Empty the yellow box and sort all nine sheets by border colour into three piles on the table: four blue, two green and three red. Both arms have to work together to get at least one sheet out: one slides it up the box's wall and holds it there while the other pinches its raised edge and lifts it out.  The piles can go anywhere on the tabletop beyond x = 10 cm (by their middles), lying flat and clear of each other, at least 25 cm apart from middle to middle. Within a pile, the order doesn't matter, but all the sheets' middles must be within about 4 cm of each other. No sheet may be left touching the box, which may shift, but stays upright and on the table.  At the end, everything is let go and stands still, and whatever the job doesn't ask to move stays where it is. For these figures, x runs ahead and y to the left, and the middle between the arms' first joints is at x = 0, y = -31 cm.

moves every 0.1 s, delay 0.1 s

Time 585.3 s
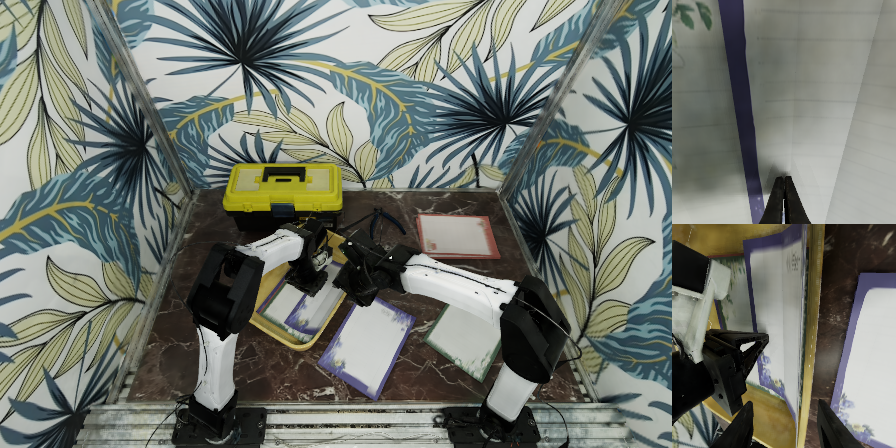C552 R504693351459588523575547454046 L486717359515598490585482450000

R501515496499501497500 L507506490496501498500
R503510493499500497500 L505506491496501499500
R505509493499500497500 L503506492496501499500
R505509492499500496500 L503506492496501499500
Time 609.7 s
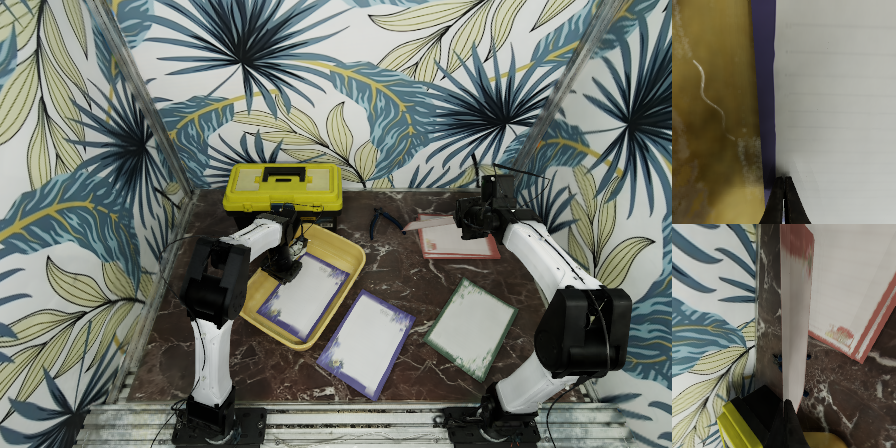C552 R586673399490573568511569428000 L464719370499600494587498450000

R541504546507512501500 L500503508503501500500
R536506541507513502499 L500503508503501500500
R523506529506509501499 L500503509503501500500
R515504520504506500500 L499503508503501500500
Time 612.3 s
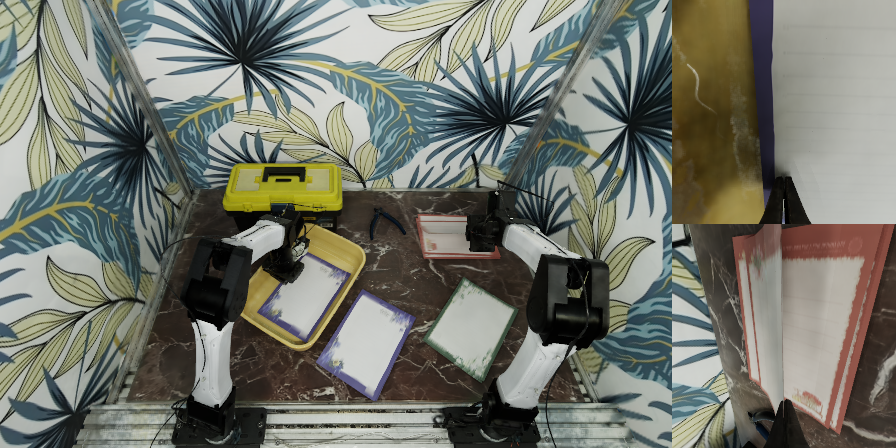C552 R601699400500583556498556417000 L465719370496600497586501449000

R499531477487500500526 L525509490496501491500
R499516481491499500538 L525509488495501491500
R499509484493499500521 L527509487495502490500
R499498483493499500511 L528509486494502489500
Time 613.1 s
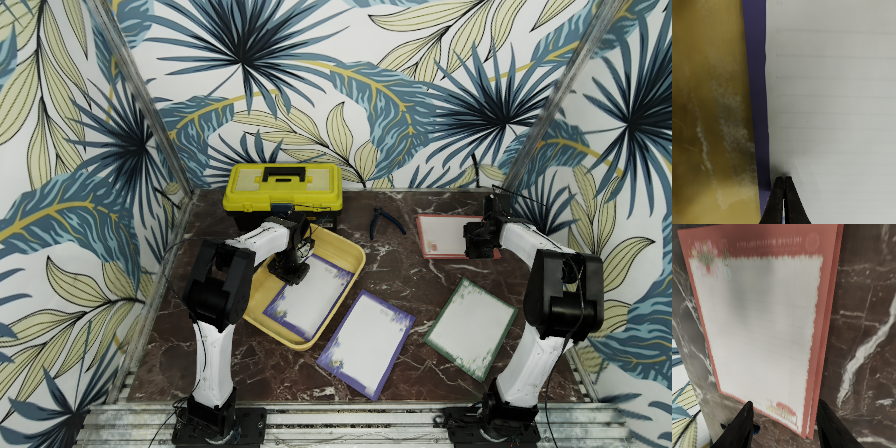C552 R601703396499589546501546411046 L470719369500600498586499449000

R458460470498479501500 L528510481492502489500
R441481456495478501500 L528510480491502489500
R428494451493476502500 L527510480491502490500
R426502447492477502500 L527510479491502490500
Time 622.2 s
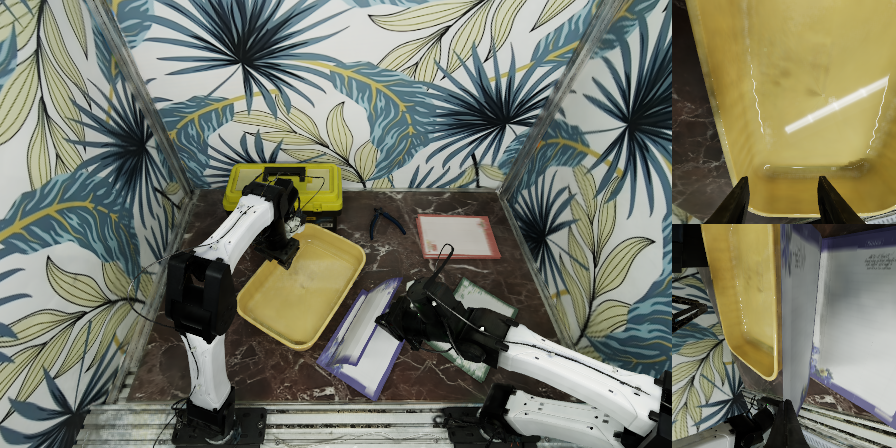C552 R524681326438570536560571463000 L464689368499600497585499448047

R518523492497500494500
R524531488494499489500
R529542485491499483500
R534552483489499480500
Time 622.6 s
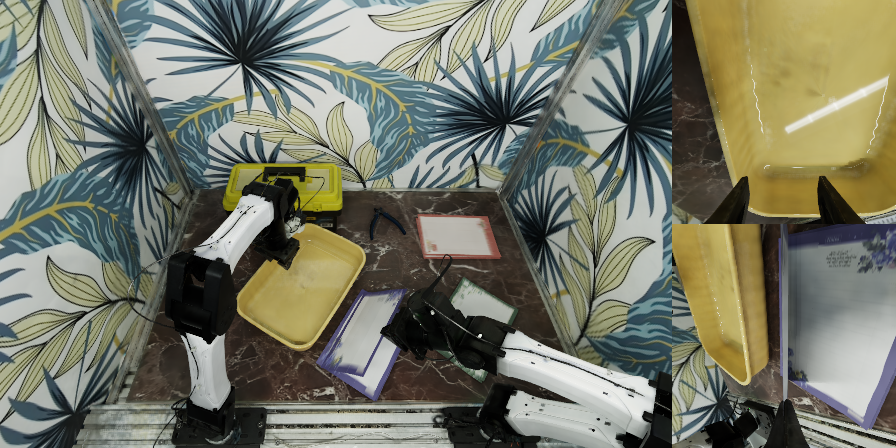C552 R529690323444576532565565460000 L464689368499600497585499448047

R528552486490499481500
R521546491492500483500
R511526497496500490526
R505510501499500495526
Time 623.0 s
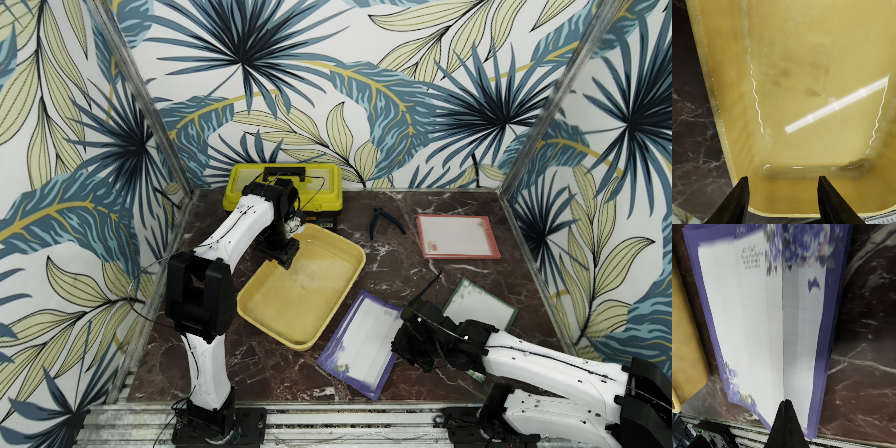C552 R536707318459589522575546453004 L464689368499600497585499448047

R501499503502500499517
R500498503
R501498503
R501498503
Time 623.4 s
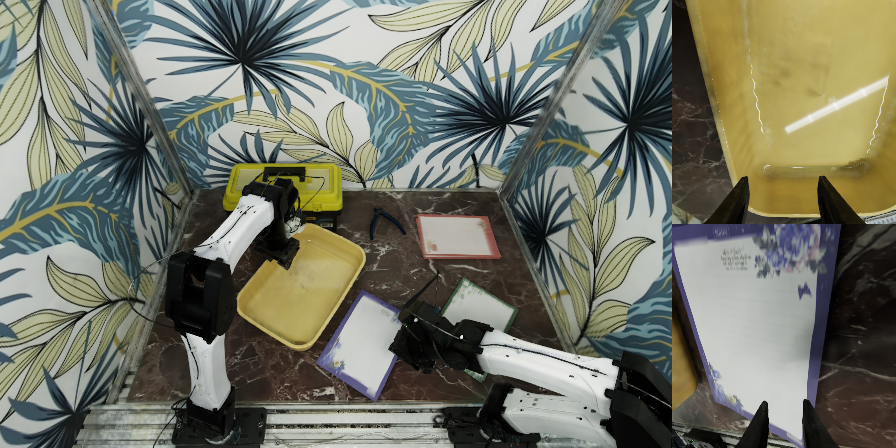C552 R537708319461590522576544453025 L464689368499600497585499448047

R501497502501499500521
R500495501501499500521
R501484500500499500511
R503473499
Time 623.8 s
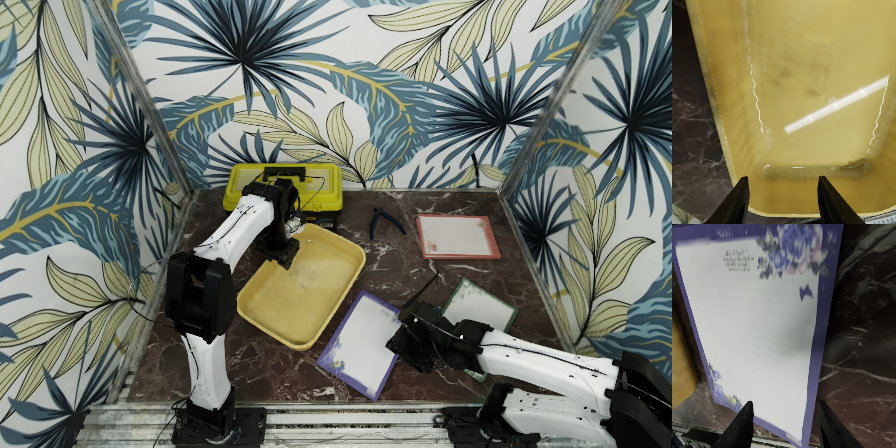C552 R537708319462590522577544454046 L464689368499600497585499448047

R502453500
R502439500
R504440498
R508448494497500497500
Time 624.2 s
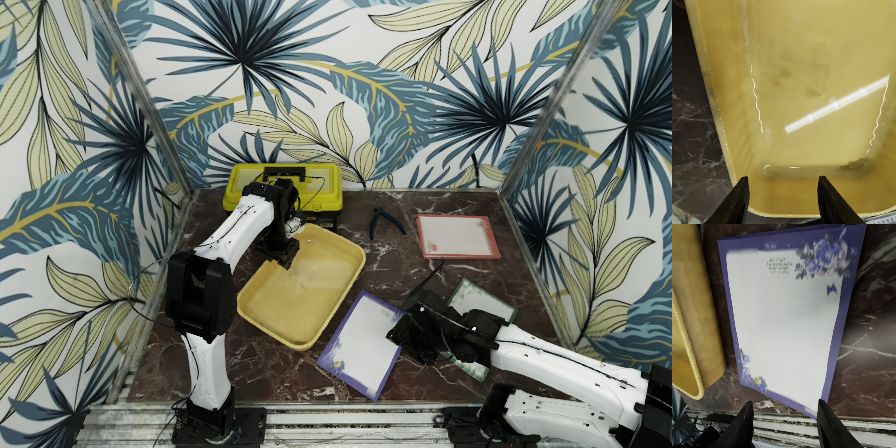C552 R535693320458587525575549456046 L464689368499600497585499448047

R511472491496500495500
R511489491496500495500
R510500492496500496500
R507500495498500498500
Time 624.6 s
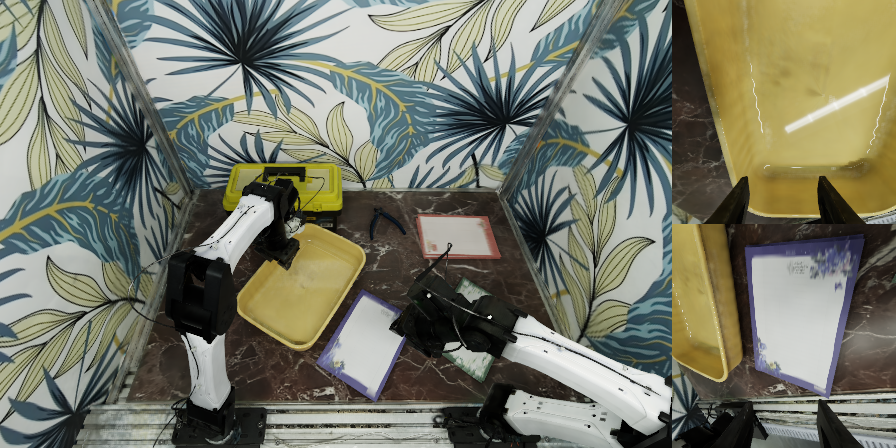C552 R536683320460589524576547455046 L464689368499600497585499448047

R504498497
R502497498
R501497498
R500497499
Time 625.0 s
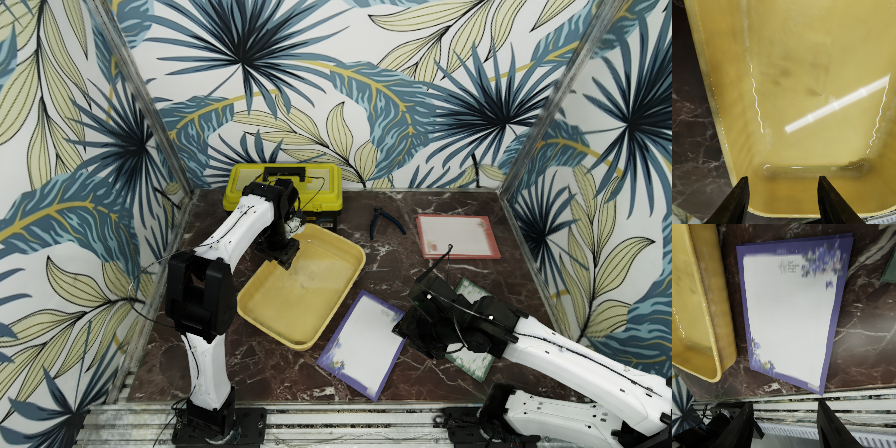C552 R538684319461589522577545454046 L464689368499600497585499448047

R499497500
R499496501
R498497501
R499498501
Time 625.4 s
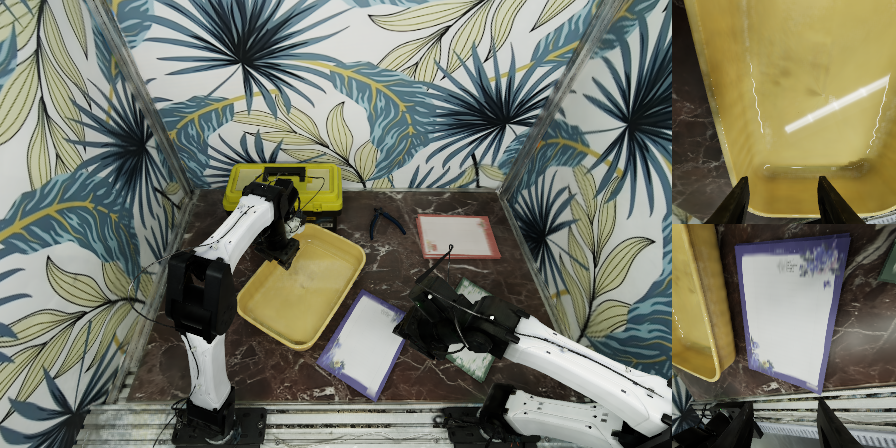C552 R538683318462590522577545454046 L464689368499600497585499448047

hold
hold
hold
hold
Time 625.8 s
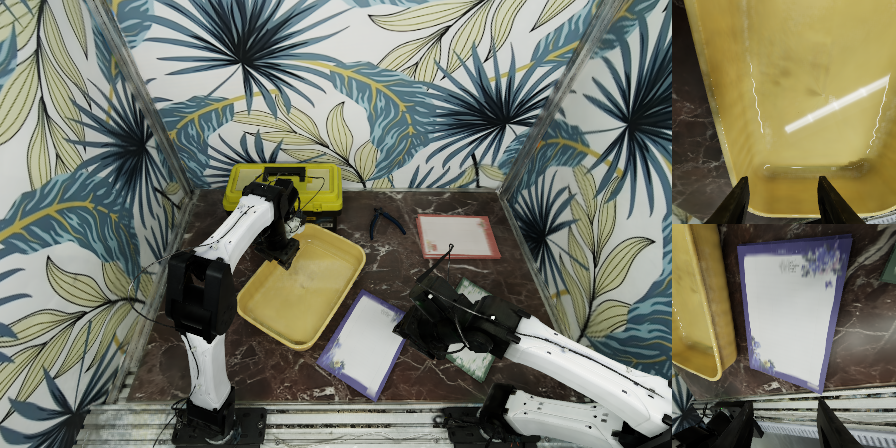C552 R538683319461589523577545455046 L464689368499600497585499448047

hold
hold
hold
hold
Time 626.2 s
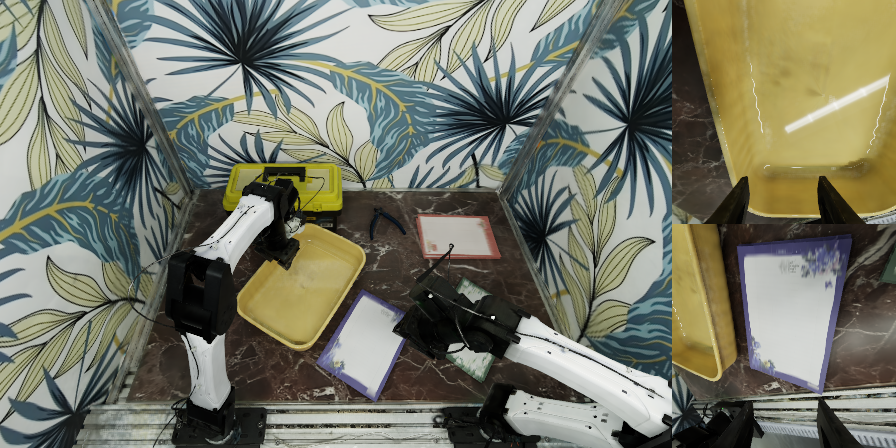C552 R538683319461589523577545455046 L464689368499600497585499448047

hold
hold
hold
hold
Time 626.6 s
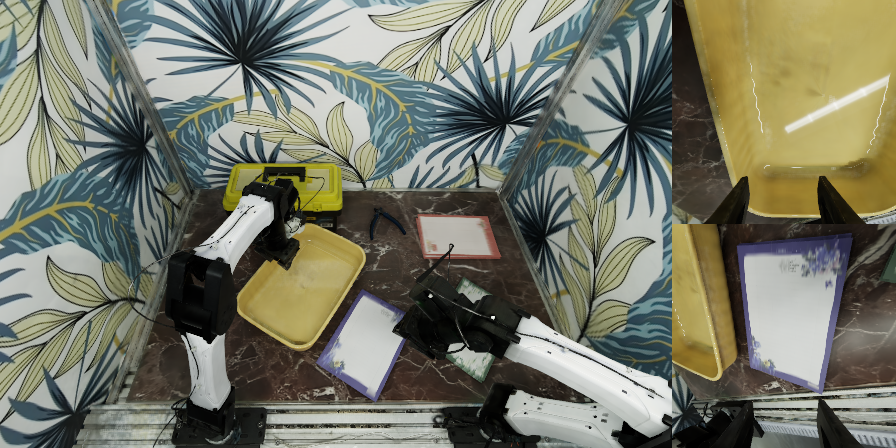C552 R538683319461589522577545455046 L464689368499600497585499448047

done
